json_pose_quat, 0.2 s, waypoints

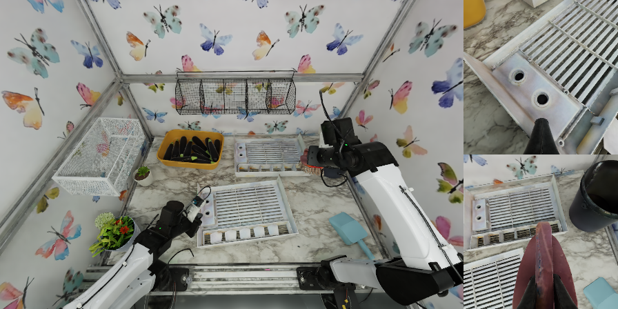R 342 -264 306, 63 -10 -77, -16 -99 0, 17. L 213 175 71, 56 -46 -69, -63 -77 0, 0. Camera -53 42 802, 63 0 -77, -1 -100 0
{"right": {"position": [0.342, -0.264, 0.306], "rotation": [0.025, 0.938, -0.075, 0.338], "gripper": 0.017}, "left": {"position": [0.213, 0.175, 0.071], "rotation": [0.133, 0.866, -0.309, 0.370], "gripper": 0.000}}

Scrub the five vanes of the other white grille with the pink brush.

{"right": {"position": [0.318, -0.235, 0.294], "rotation": [0.029, 0.938, -0.082, 0.334], "gripper": 0.000}, "left": {"position": [0.209, 0.179, 0.065], "rotation": [0.129, 0.872, -0.310, 0.356]}}
